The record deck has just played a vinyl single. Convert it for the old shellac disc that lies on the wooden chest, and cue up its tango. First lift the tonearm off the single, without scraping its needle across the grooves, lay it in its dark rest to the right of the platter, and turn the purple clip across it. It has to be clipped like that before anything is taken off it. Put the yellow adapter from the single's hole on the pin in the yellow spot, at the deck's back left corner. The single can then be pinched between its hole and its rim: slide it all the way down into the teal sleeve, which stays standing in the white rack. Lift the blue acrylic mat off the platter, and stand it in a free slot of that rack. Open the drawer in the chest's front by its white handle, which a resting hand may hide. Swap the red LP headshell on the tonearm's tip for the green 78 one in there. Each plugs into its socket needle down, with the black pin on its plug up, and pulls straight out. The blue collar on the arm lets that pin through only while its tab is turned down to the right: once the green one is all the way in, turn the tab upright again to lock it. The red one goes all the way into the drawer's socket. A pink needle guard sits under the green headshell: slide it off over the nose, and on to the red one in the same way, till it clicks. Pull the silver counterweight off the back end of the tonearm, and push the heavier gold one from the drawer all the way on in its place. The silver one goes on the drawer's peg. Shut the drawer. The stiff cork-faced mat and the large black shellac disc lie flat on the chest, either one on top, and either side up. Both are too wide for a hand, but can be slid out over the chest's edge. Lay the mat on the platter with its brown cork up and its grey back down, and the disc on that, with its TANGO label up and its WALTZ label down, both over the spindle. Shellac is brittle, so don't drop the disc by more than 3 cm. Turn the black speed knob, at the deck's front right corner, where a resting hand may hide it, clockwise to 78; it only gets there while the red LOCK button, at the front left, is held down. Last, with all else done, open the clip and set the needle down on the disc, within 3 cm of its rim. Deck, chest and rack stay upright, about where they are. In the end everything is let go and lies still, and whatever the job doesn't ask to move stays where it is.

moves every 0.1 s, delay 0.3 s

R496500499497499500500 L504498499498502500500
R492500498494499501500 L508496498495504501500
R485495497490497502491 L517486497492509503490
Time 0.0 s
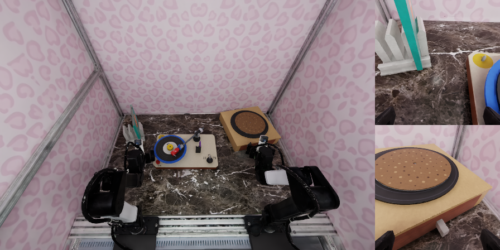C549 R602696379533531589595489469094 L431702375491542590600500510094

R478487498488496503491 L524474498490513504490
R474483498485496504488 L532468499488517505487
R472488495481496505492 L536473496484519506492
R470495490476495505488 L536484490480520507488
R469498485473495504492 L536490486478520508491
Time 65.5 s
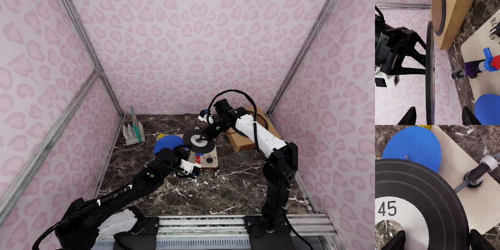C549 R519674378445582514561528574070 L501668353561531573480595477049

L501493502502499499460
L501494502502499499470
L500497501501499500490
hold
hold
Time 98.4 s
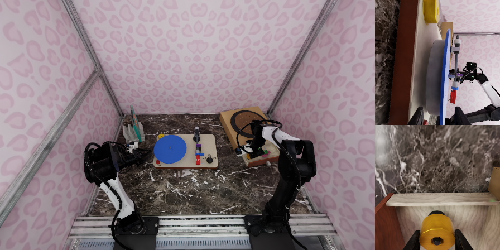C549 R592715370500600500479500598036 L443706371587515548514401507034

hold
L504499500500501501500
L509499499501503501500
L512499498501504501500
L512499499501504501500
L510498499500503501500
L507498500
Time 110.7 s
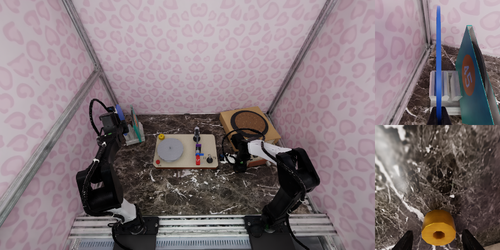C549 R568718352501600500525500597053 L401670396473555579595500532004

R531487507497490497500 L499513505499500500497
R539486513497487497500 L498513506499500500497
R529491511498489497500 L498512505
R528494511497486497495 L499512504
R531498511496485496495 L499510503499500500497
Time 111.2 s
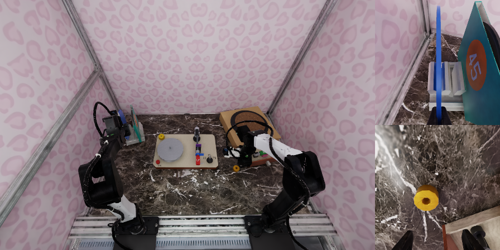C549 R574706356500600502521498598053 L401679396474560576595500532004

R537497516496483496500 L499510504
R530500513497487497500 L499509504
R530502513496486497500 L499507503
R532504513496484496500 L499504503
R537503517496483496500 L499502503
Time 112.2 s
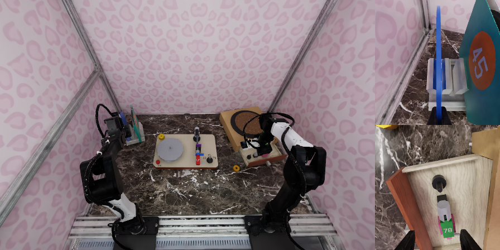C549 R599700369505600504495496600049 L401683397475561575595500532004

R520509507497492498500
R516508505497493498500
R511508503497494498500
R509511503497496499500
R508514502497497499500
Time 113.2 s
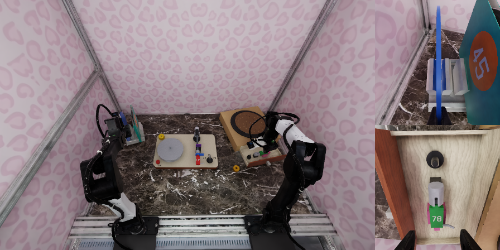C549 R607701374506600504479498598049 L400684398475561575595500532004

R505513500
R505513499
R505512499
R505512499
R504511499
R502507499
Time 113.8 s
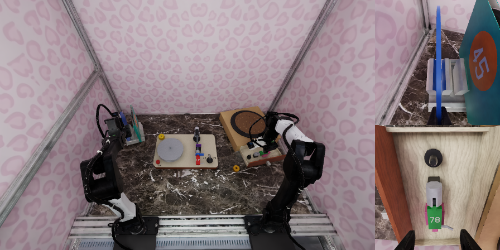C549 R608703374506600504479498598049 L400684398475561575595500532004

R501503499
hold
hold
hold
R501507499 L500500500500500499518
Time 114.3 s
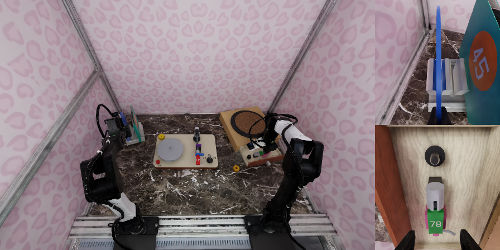C549 R609705374507600502478500598049 L400684398475561575595500532004

R502513499501501500500 L499500500500500499518
R503518499 L499500500499500499514
R503518502 L500503497
R502516505 L502501491497500499500
R502515505 L504500485496500499500
R501510504 L508493473496500499500
R501504504 L511485462495499499500
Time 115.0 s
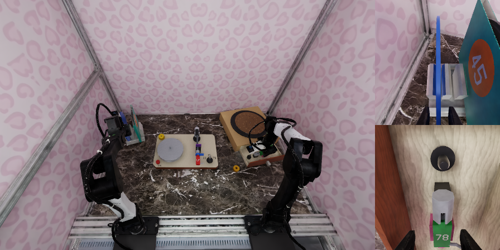C549 R610711373507600501479501598049 L400682399474559577595500532021

R500500504 L518488453492498497505
R500499503 L524499450487497495505
R500499502 L527515449482497493500
R500499502500500500495 L527526445478495493505
R500499501500500500495 L526528442476494493505
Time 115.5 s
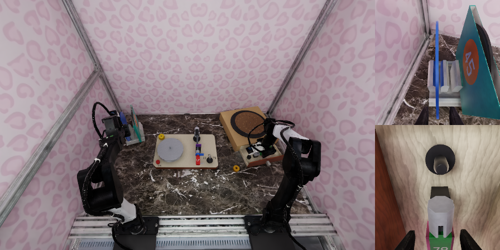C549 R610714373507600502479500598049 L404674392475559577595500531024

R500499501500500500495 L525526442477494493500
R500499501500500500495 L524524441477493493505
R500499501500500500495 L523523440477493493505
R500499501500500500495 L523521441477493494500
R500499501500500500495 L523519441478493494505
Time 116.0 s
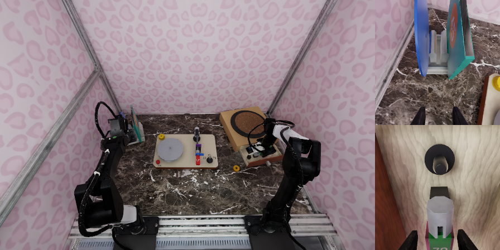C549 R610714373507600502479500598042 L416676379480573566595497532030

R500498502500500500495 L523516440478493494505
R500498502500500500495 L521513442479493495500
R500499501500500500495 L512510454483493497500
R499500498500500500495 L509508458485494498505
R499500498499500500495 L507507461486494499505
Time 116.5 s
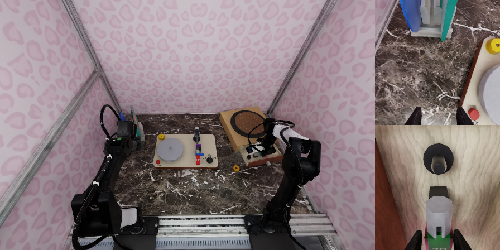C549 R610714374507600502479499598033 L427680364485586549593496536038

R499500498499500500495 L508505462487495499500
R500500498499500500495 L507504464488495499500
R500500499500500500495 L504503467489495500500
R500500499500500500495 L502503470490496500500
R500500499500500500495 L499503474491496501500
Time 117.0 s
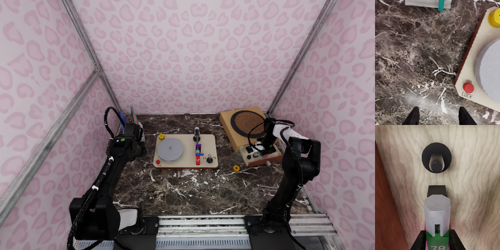C549 R610714374507600502479500598024 L434682355488592538592496539042

R500500499500500500495 L499502475492497501500
R500500499500500500508 L500502475492497501500
L501502475492497501500
L501502474492497501500
L499502476492497501500
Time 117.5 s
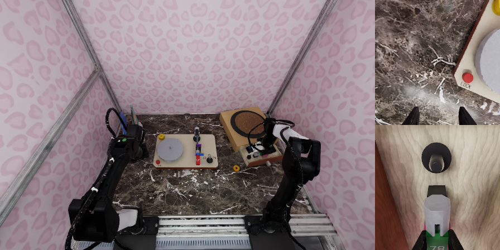C549 R610714374507600502479500598022 L436682351489594533591496541042

L497501478493498501500
L496501480493498502500
L496501482494498502500
L496501482494498502500
L495502482494498502500
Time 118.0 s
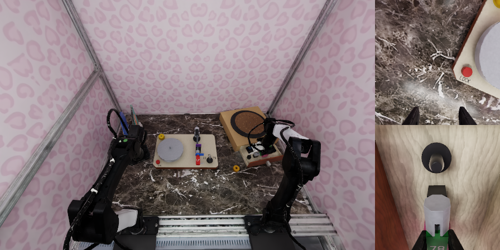C549 R610714374507600502479500598022 L438682348490595530591496542042

L496502484495499502500
L496502487496499502500
L497503492497499501500
L498504495497500501500
L499504497
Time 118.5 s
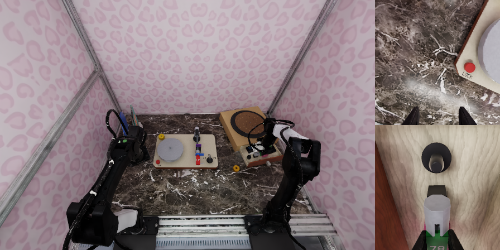C549 R610714374507600502479500598022 L438682346489595528590497543042

L499503499
L499503500
L500503500
L500503500
L500503500
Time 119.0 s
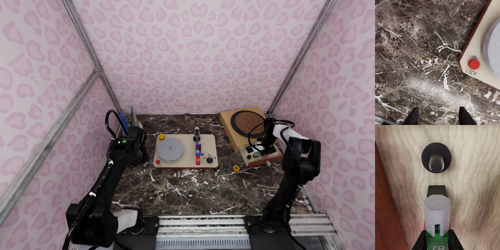C549 R610714374507600502479499598022 L437682344488596526590499544042

L500503500
L500502500
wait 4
R504500500500500499500
R508499501500501497500
R511499502501501496500
R515498503501502495500
R518499504501501497500
R520499504500501498500
R522500505500500499500
R524499505
R527500506499501497500
R530500506500501496500
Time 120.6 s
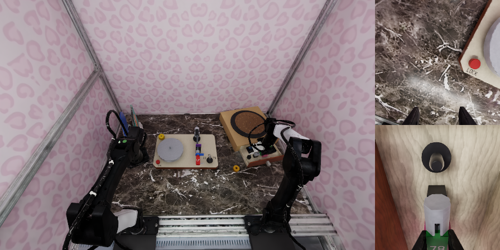C549 R610714374505600503479498598022 L437682344488596525590500543042

R530500506500501494500
R530500506500501493500
R530500506500501491500
R525500505500501492500
R514501503499500495500
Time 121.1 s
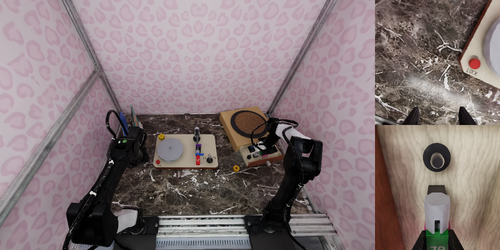C549 R611714374499600502478498597022 L437682344488596525590500543042

R507501505
R504500508
R502497508
R501497506
R500499503
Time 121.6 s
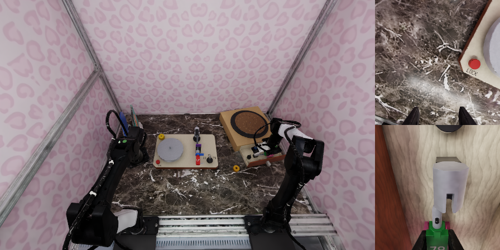C549 R618715374507600500479502598022 L437682344488596525590499543042

R500499502
R499499502
R499500502
R499499502
R499499502
R499499502
R499500502
R500500502
hold
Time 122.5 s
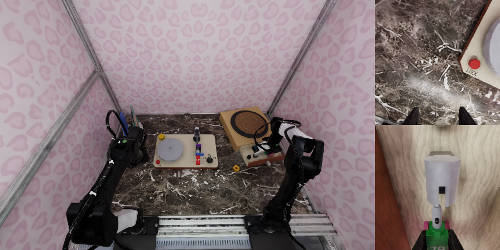C549 R619714375507600501479500598022 L437682344488596525590499543042

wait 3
R500493499
R499485499
R499472498
R498461495
R482452486498505501500
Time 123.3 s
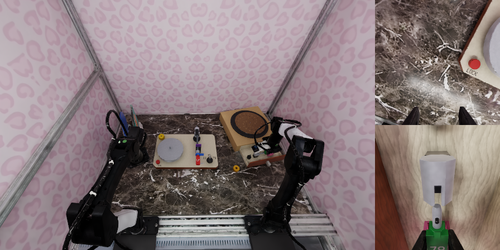C549 R619714376507600502479499598022 L437682344488596525590499543042

R467446477498509501500
R452446469498514502500
R442449466499517503500
R447459467498518503500
R454469468498519503500
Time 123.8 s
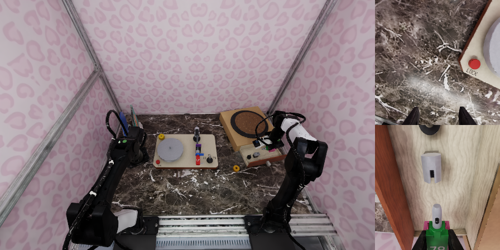C549 R615701375507600503483498599022 L437682344488596525590499543042

R460477470497519502500
R473485476497515501500
R472486476497514501500
R469486475497515501500
R462483473498515502500
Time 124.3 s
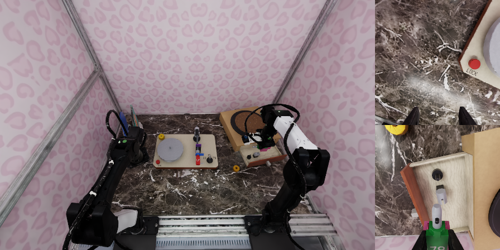C549 R595687368505600504499496600022 L437682344488596525590499543042

R471485477499512501500
R472487476499514501500
R469489476498515501500
R462489473498516501500
R471491477498513501500
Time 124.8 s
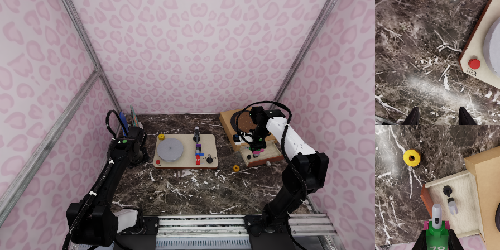C549 R583682362504600502513497599022 L437682344488596525590499543042

R473492477499515501500
R470493477499516501500
R463494475499517501500
R472495478498513501500
R474497479499515501500
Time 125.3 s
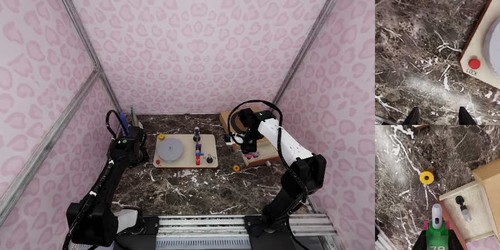C549 R570680357503600501526498596022 L437682344488596525590499543042

R472499479499516500500
R464500477499517500500
R472500480499513500500
R474504482498515500500
R472507483498516500500
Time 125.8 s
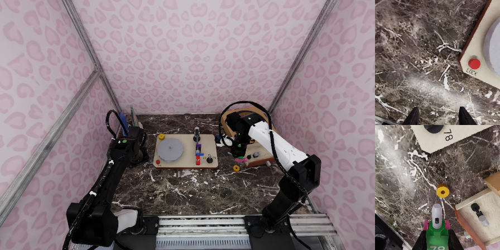C549 R556680350502600500539499592022 L437682344488596525590499543042

R465511481498517499500
R471510485498513499500
R470512487499514500500
R468513488500515500500
R462515486500516500500
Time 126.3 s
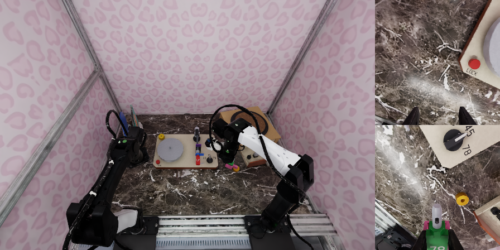C549 R543681343503600499551500586022 L437682344488596525590499543042

R469513488500513500500
R470514490500514501500
R469515490501515501500
R463519487500515500500
R469515489500511501500
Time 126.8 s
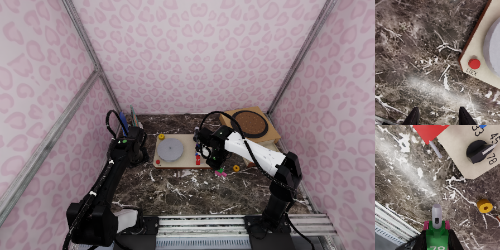C549 R531687337504600497563500578022 L437682344488596525590499543042

R470517490500512501500
R470518490501513501500
R464522487501514500500
R471518489501511500500
R471519490501511500500
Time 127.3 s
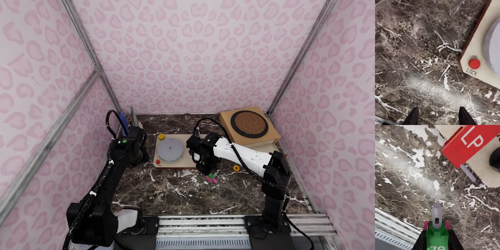C549 R520693333505600496573500569022 L437682344488596525590499543042

R471520491501512501500
R467524489501513501500
R474520490500510500500
R481520492500508500500
R486519496501507501500
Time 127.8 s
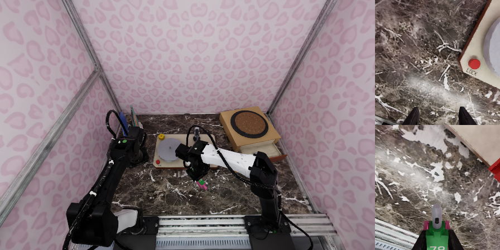C549 R509701329506600495580498559022 L437682344488596525590499543042

R488520496501505501500
R490520495501504500500
R495521494
R499520495
R502519495
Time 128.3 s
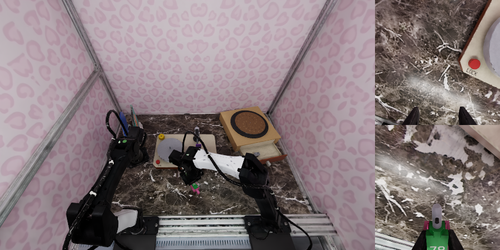C549 R502708327504600495585499553022 L437682344488596525590499543042

R502517496
R502514496
R502514496
R503515495
R504516495
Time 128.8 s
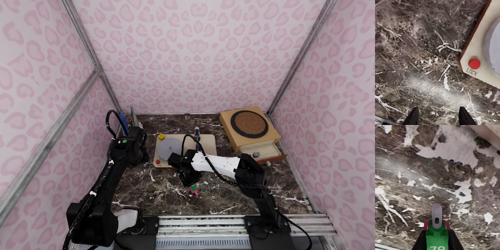C549 R501713327504600496586499551022 L437682344488596525590499543042

R504514495
R504511495
R504509495
R504508495
R504507495
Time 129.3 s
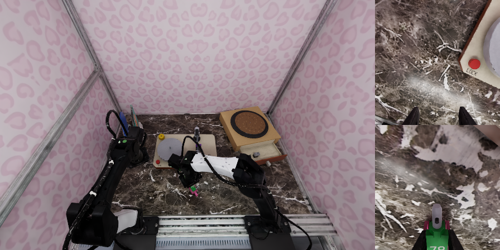C549 R501716327504600496586499551022 L437682344488596525590499543042

R504507495
R504506495
R502504497
R501502499
hold
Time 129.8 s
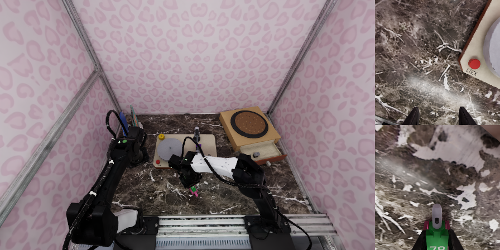C549 R501717326504600496586499551022 L437682344488596525590499543042

hold
hold
R500500500499500500518
R500500500499500500518
R500500500499500500510
hold
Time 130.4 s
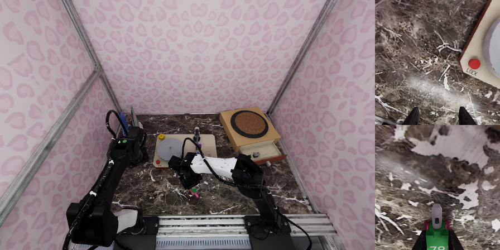C549 R502718325505600495586498551026 L437682344488596525590499543042

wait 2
R500493500
R501487500
R501474500
R501463501
R503450511501505502500
R508440520502509503500
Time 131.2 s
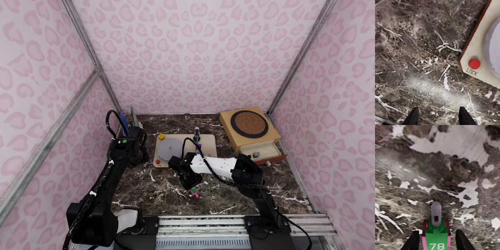C549 R502717325506600494586498551039 L437682344488596525590499543042

R512437530503515505500
R517438538504520505500
R519447538504521505500
R518456536503521505500
R514468524502515504500
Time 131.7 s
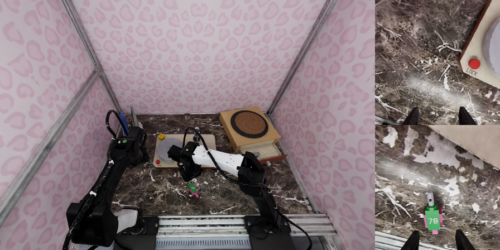C549 R502703332503600495590499543039 L437682344488596525590499543042

R512474524503515505505
R510481525503515505505
R507483524503514505500
R505486523503513505500
R505492522503512504500
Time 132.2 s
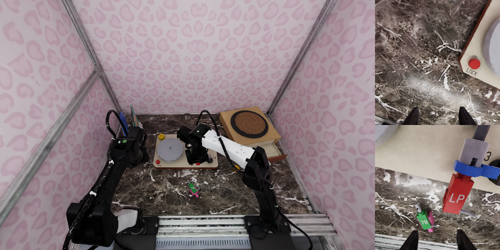C549 R507692347498600498598503520043 L437682344488596525590499543042

R504498518502510503500
R502500517502509503500
R501500515501507502500
R498499512502506503500
R497500510502504502500
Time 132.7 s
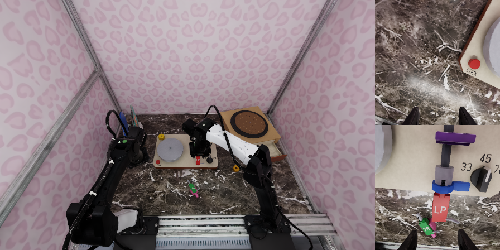C549 R511689354494600500600505506044 L437682344488596525590499543042

R497501507501503501500
R497504506
R498506506500502500500
R498503506
R499500506
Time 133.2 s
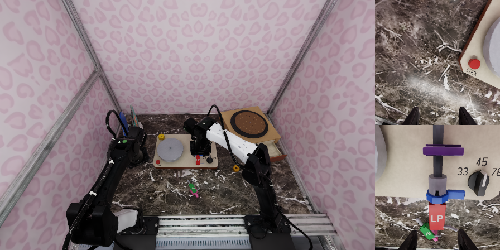C549 R511691356495600500600505501044 L437682344488596525590499543042

R498497506
R498495505502501502500
R497495505502501502500
R498496505502501502500
R498496505502501502500
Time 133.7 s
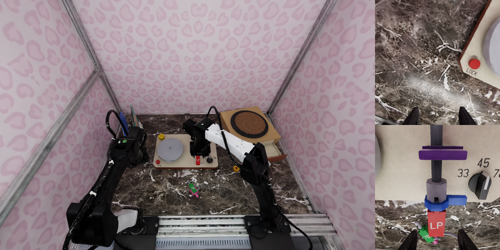C549 R511693357496600498600504500044 L437682344488596525590499543042

R499497503
R499498502
R498498501
R499498501
R499498500
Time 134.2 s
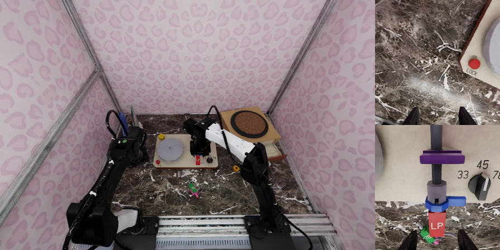C549 R511693358495600499600505499044 L437682344488596525590499543042

R500498500
R500498500
R500498500
R500498500
R500498500
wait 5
R500504499499500499500
R500510499497500498500
R501514499496500497500
R501518498496501496500
R502522498495500495500
R503523497495500495500
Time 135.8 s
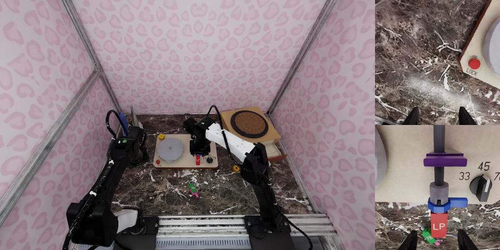C549 R511692358494600500600506499044 L437682344488596525590499543042

R503522497494500495500
R503521497495500495500
R503522497495500495500
R503519497495500495500
R503516498496500496500
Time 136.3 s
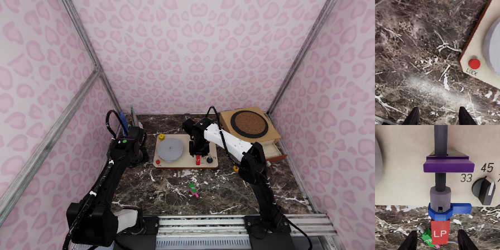C549 R510695358496600498600504499044 L437682344488596525590499543042

R503513498496500497500
R503512497496500497500
R503511497497500497500
R503511497497500497495
R504510497497500497495
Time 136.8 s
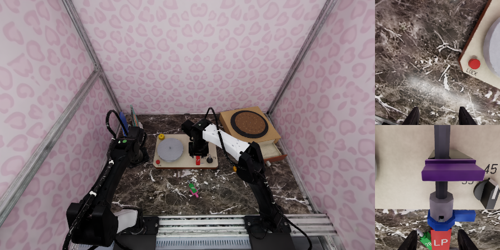C549 R510698359497600497600503499044 L437682344488596525590499543042

R503508497497500497495
R503505497498500498495
R502501498499500499495
R501499500500500500495
R501498500500500500495
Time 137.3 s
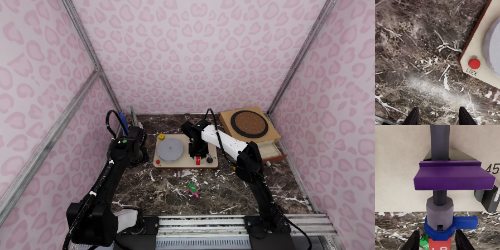C549 R511700358500600494600500499037 L437682344488596525590499543042

R501498500500500500495
R500498500500500500495
R499498500501500500495
R499498500501500501495
R499499501501500501495
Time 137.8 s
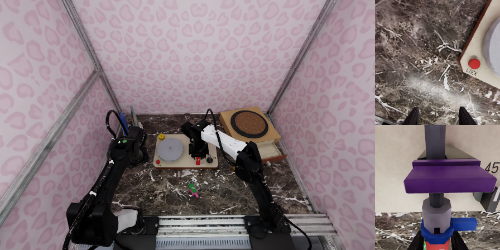C549 R511701358501600493600499499028 L437682344488596525590499543042

R499499501501500501495
R499499501501500501495
R499499501501500501495
R499499501501500501495
R499499500501500501508
